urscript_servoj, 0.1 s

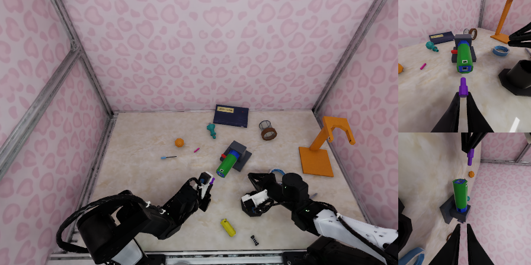R joints 30 63 14 26 -8 -100, 275 -118 126, 72 58 -38, 22 33 92, 12. L joints -49 89 15 52 -10 -2, 261 46 83, 73 -58 -37, -63 -78 -2, 13. Camera -108 85 871, 63 -1 -78, -1 -100 0
servoj([0.5292, 1.0965, 0.2524, 0.4605, -0.1346, -1.7478]) # right
rq_move(222) # right
servoj([-0.8608, 1.5512, 0.2695, 0.9106, -0.1733, -0.0396]) # left
rq_move(219) # left

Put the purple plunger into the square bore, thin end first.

rq_move(224) # right
servoj([-0.8615, 1.6556, 0.2674, 1.0497, -0.1785, -0.0473]) # left
rq_move(255) # left
